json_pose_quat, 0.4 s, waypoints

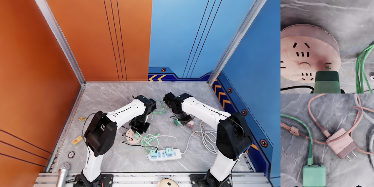R 328 -219 100, 20 -46 -87, -90 -43 2, 60. L 235 74 81, -23 12 -97, -44 -90 0, 25. Camera -56 58 793, 65 0 -76, 0 -100 0
{"right": {"position": [0.328, -0.219, 0.100], "rotation": [0.146, 0.817, -0.515, 0.214], "gripper": 0.060}, "left": {"position": [0.235, 0.074, 0.081], "rotation": [0.031, -0.966, 0.223, 0.127], "gripper": 0.025}}

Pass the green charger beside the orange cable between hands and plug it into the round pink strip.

{"right": {"rotation": [0.147, 0.817, -0.515, 0.213]}, "left": {"position": [0.237, 0.071, 0.081], "rotation": [0.030, -0.966, 0.228, 0.119], "gripper": 0.000}}
